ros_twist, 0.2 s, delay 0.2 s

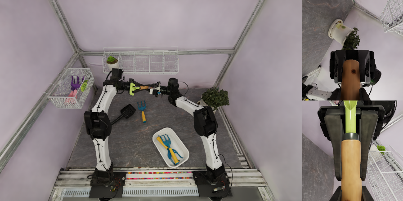R 501 77 271, 20 98 4, 54 -15 83, 23. L 485 104 286, 20 -93 -31, 53 -17 83, 23. Camera -112 50 868, 64 0 -77, -1 -100 0

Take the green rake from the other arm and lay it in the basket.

right_twist: {linear: {x: -0.008, y: 0.007, z: 0.002}, angular: {x: 0.00, y: 0.02, z: 0.01}}
right_gripper: {position: 0.052}
left_twist: {linear: {x: 0.001, y: 0.000, z: -0.006}, angular: {x: 0.00, y: -0.01, z: 0.00}}
left_gripper: {position: 0.000}
